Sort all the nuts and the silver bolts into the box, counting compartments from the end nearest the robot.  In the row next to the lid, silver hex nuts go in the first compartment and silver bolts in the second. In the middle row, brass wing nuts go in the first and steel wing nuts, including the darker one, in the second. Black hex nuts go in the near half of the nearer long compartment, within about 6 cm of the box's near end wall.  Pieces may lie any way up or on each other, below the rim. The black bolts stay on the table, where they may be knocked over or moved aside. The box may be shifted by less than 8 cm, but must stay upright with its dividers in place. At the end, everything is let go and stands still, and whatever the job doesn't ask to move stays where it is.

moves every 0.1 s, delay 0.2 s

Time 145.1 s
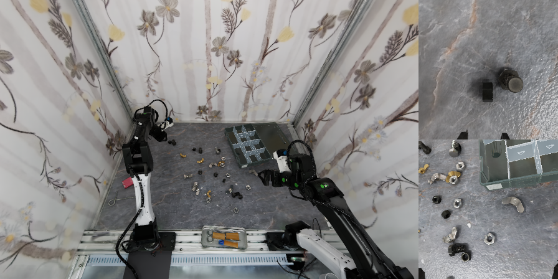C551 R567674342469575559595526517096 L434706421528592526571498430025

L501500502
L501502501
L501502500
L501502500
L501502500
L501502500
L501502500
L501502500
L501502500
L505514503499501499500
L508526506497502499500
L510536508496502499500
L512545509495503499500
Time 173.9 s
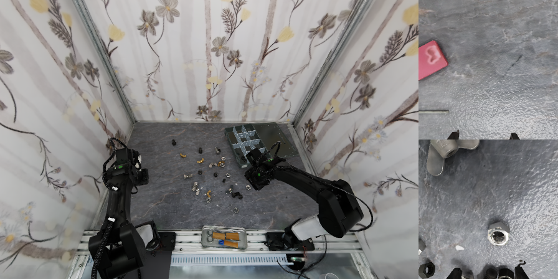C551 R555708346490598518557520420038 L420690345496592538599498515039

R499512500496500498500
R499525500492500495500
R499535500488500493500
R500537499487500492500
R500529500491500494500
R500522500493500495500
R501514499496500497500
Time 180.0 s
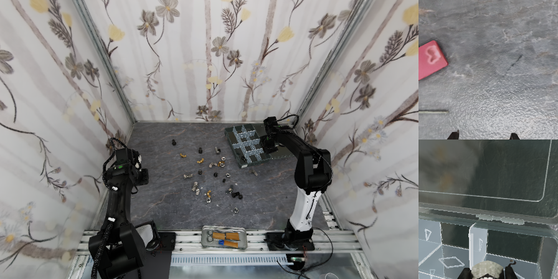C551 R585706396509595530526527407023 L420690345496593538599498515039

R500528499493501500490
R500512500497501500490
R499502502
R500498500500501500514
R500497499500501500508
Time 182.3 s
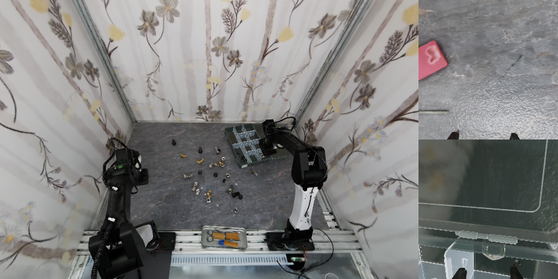C551 R585708396509596527525524406029 L420690345496592538599498515039

R445491460497479501500
R429499451494472500500
R425499448494469501500
R427497448495468502500
R428497449495468502500
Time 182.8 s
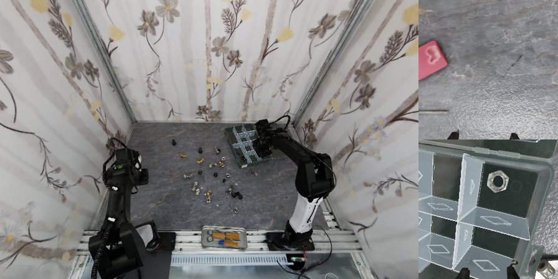C551 R566701384503596529546524415026 L420690345496592538599498515039

R428501448493467501500
R428506447492467501500
R434511450491469500500
R439516454491471499500
R454517466492477499500
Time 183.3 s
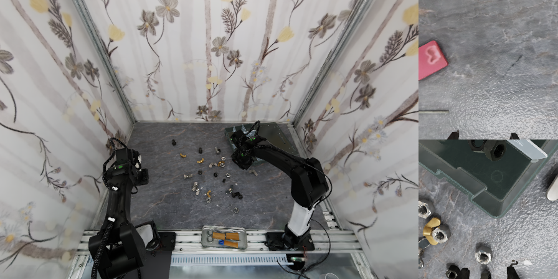C551 R539702367494598521575518436026 L420690345496592538599498515039

R466514474493482500500
R482506485496489501500
R490501492497494502500
R494499495498496502500
R495499496498497502500
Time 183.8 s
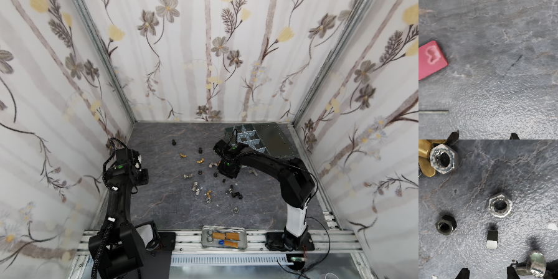C551 R524707357493599512588512454026 L420690345496592538599498515039

R495500496498497502500
R496500496498497502500
R496501496499497501500
R497501497
R498500498
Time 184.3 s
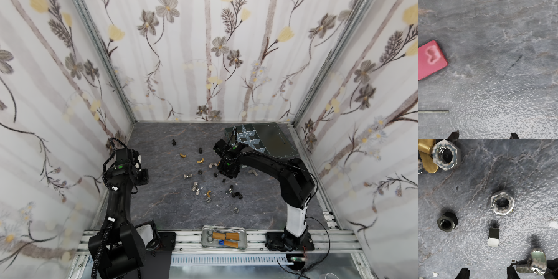C551 R523707356491599511589513455026 L420690345496592538599498515039

R499500498
R499500499
hold
hold
hold
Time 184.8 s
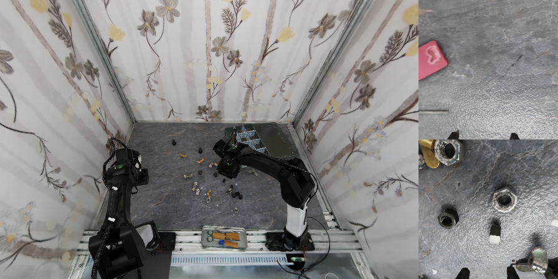C551 R523707356491599510589513457026 L420690345496592538599498515039

R500514500497504498500
R500527500494507495500
R500536500492507493500
R500537500492507493500
R501527499494505495500
R500518500496504496500
R500508501498503498500
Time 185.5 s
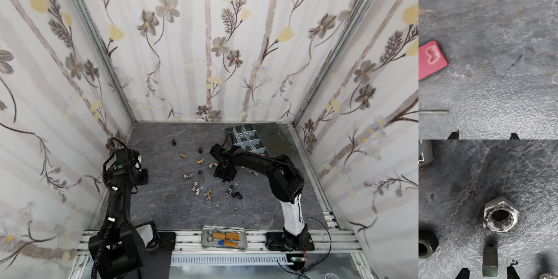C551 R523719355498600502588502453026 L420690345496592538599498515039

R499502502
R501500500
hold
R502501498
R502501498
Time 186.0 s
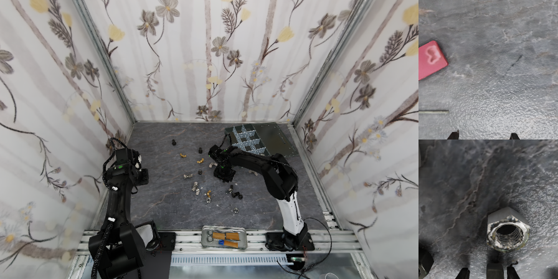C551 R522722356500600500588500452026 L420690345496592538599498515039

R502501498
R502501499
hold
hold
hold
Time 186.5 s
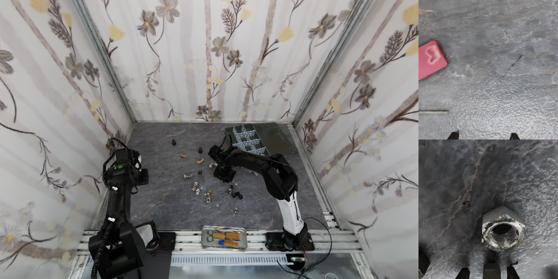C551 R523722356500600500587499450026 L420690345496592538599498515039

hold
R500500501500500500474
R500500500500500500474
R500500500500500500489
R501500500500500500489
R501500500500500500489
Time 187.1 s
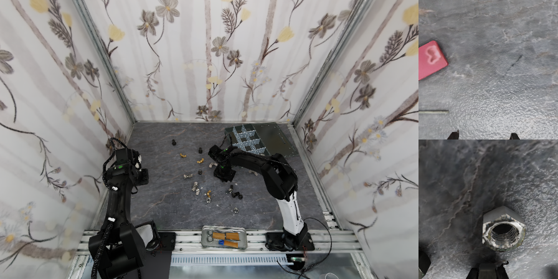C551 R523722356500600500587499450012 L420690345496592538599498515039

R501489500502500502490
R501478500504500504490
R504462503508499506490
R506447507511497509490
R516440526514489507490
R527443543515481504490
R540456560514474498490
R545463568515468494490
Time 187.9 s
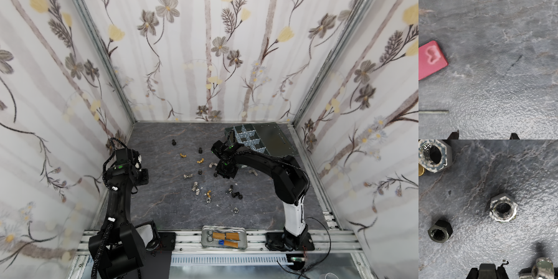C551 R524710358494600507589509454012 L420690345496592538599498515039

R545474569513463490490
R544488568510460486490
R541503562506460484490
R540508556504461483490
R531505542504468487490
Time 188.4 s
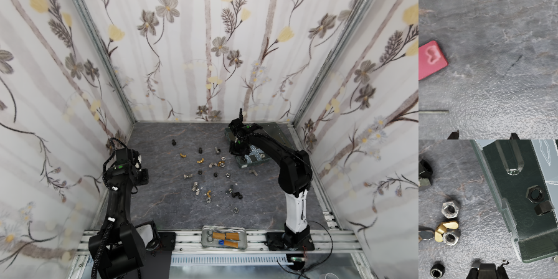C551 R541699386495598520599508487012 L420690345496592538599498515039

R523500531504474490490
R513495517504482494490
R506493511504489496490
R503494507503494498490
R503494507503497499490
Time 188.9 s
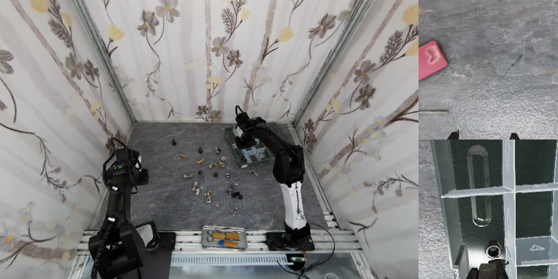C551 R552702398501598520598495519012 L420690345496592538599498515039

R502495507503498499490
R502496507503498499490
R502496506
R502497505
R501498504
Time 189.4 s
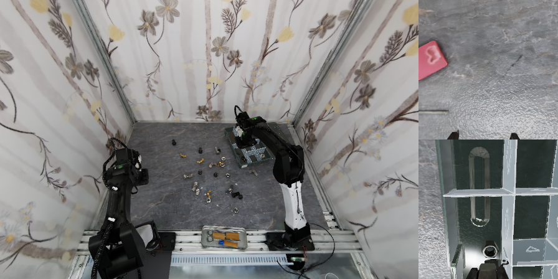C551 R552701399501598521597494523012 L420690345496592538599498515039

R501499504
R500499503
R499499502
hold
hold
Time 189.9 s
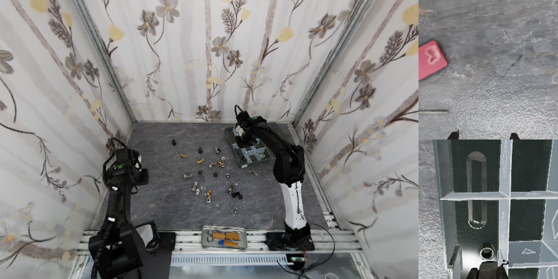C551 R553701400502598522597493523012 L420690345496592538599498515039

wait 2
R501511499498501499490
R502521498495501499490
R502533497492501498490
R502541497491501497490
R501539497491500497490
R500533498493500498490
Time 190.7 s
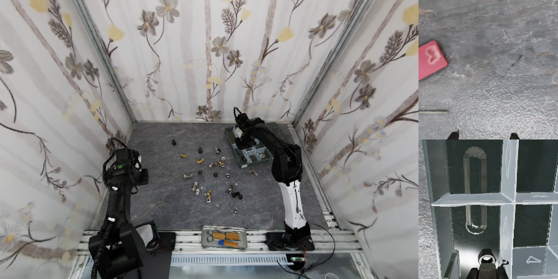C551 R553707400503598518597493523012 L420690345496592538599498515039

R501522496495500498490
R502515493495501499490
R503508488495501499490
R505506482494501498490
R507506478493501498490
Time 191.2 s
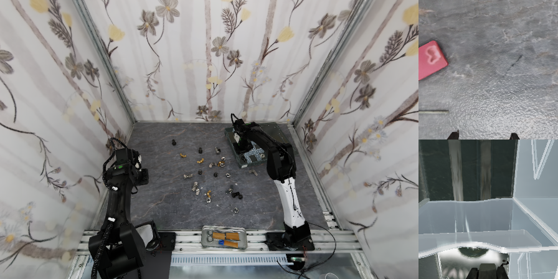C551 R553718400506599511597492524012 L420690345496592538599498515039

R507504475493501498490
R505498480495501499490
R504497482496501499490
R504497484496500499490
R504497484496500499490
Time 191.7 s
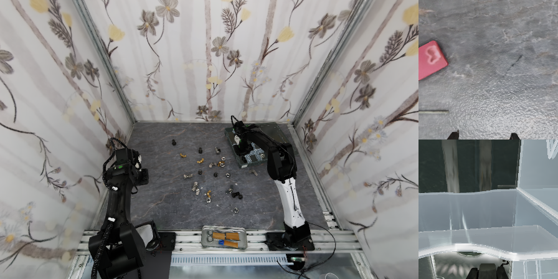C551 R554721397507599508597492524012 L420690345496592538599498515039

R504497484495500499490
R504497484495500499490
R503497486496500499490
R502497489496500499490
R501497493
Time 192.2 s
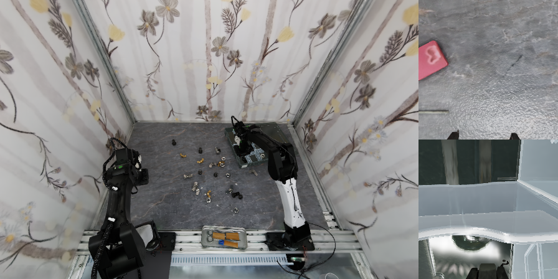C551 R554721395507599507597492524012 L420690345496592538599498515039

R500497498
R498497502
R497497504
R498497505
R498497505
